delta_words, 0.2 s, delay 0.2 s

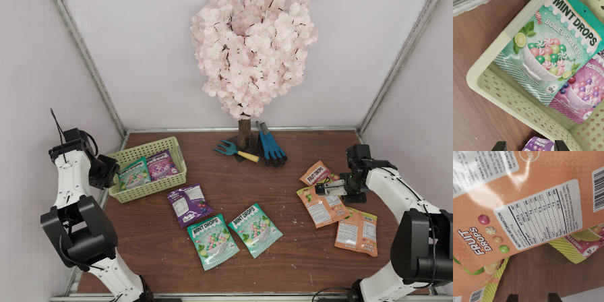R 408 788 452, 17 96 24, 3 -24 97, 23. L -403 718 488, 8 94 34, 34 -34 88, 34. Camera 882, -2 76 64, 100 2 0

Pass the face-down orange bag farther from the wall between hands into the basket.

R right 19 down 25 away 26 tipnear 14 ccw 15 tipleft 7 open 1 L tipaway 0 open 1
